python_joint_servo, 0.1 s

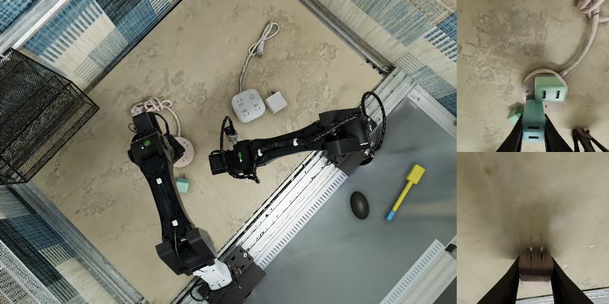R joints 55 116 79 -53 1 76, 210 -6 16, -1 -2 -100, -36 -93 2, 39. L joints -23 123 107 -75 -1 -20, 383 144 91, -1 1 -100, -6 -100 -1, 26. Camera 212 63 1011, 6 -6 -100, -73 -68 0
right.servo_j([0.966, 2.024, 1.379, -0.931, 0.016, 1.324])
right.gripper.move(0.039)
left.servo_j([-0.400, 2.144, 1.873, -1.301, -0.011, -0.344])
left.gripper.move(0.026)

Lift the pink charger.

right.gripper.move(0.000)
left.servo_j([-0.398, 2.143, 1.862, -1.289, -0.009, -0.344])
left.gripper.move(0.000)
